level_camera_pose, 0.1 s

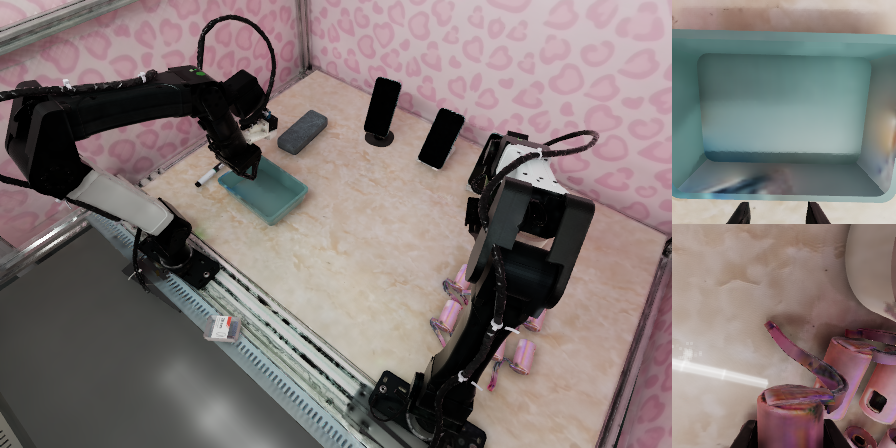R 326 661 438, 16 99 0, 94 -16 -29, 30. L -202 619 588, 12 98 14, 76 0 -65, 28. Camera 733, 0 81 58, 100 0 0
R581665359516599500594484471030 L449655397512598514576500435028

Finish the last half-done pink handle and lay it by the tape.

R582668362514597518587496451000 L449655397512598514576500435029
